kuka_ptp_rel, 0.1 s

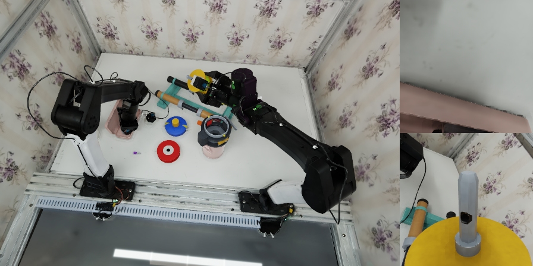R joints 34 77 55 5 -15 -47, 331 -21 280, 62 74 -25, 68 -34 65, 60. L joints -11 106 63 -58 -16 54, 269 301 20, -13 32 -94, -92 -40 0, 38. Camera -188 -47 839, 50 3 -87, 9 -100 2

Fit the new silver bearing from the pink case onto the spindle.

R: GRIP(48.6)
L: PTP_REL {A1 0.03, A2 -0.09, A3 0.46, A4 -0.52, A5 0.00, A6 0.03}
L: GRIP(31.9)
